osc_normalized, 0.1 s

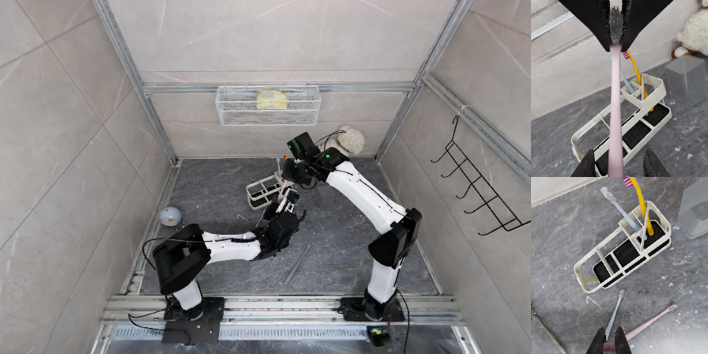R 388 -25 271, 51 30 -81, -9 -91 -40, 9. L 326 8 205, 98 -4 -18, -11 -91 -40, 33. Camera -135 56 877, 65 1 -76, 0 -100 -1

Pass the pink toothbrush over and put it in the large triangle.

[0.030, -0.007, 0.013, -0.012, -0.022, 0.010, 1.00, -0.043, -0.002, 0.004, 0.000, 0.000, 0.000, 0.29]
